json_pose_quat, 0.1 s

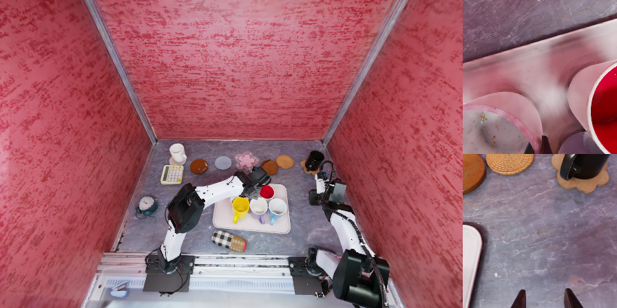R 294 -356 111, 70 0 -72, 0 -100 0, 32. L 311 -47 90, 40 -13 -91, -35 -94 -1, 7. Camera -149 37 928, 64 1 -76, 1 -100 0
{"right": {"position": [0.294, -0.356, 0.111], "rotation": [0.002, 0.927, -0.001, 0.375], "gripper": 0.032}, "left": {"position": [0.311, -0.047, 0.090], "rotation": [0.032, 0.961, -0.174, 0.213], "gripper": 0.007}}

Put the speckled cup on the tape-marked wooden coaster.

{"right": {"gripper": 0.031}, "left": {"position": [0.309, -0.048, 0.123], "rotation": [0.031, 0.962, -0.179, 0.205], "gripper": 0.000}}
